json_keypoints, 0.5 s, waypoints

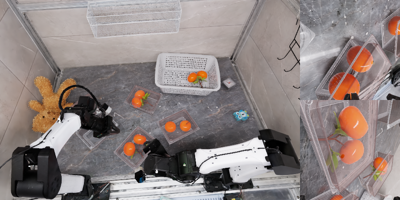R 119 15 129, 60 40 -69, 54 43 72, 90. L 233 165 114, 3 -65 -76, 4 -76 65, 0. Camera -126 24 889, 55 -2 -83, -7 -100 -2
{"right": {"points": [46.7, -33.1, 211.6, 89.7, -9.1, 89.2, 148.8, 38.5, 168.6]}, "left": {"points": [229.5, 242.9, 205.1, 233.6, 157.4, 120.4, 232.7, 172.6, 107.4]}}

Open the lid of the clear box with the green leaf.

{"right": {"points": [40.5, -33.8, 224.8, 84.3, -0.5, 104.7, 141.2, 43.7, 188.6]}, "left": {"points": [228.9, 237.4, 198.0, 231.4, 153.0, 112.2, 230.9, 168.3, 99.4]}}
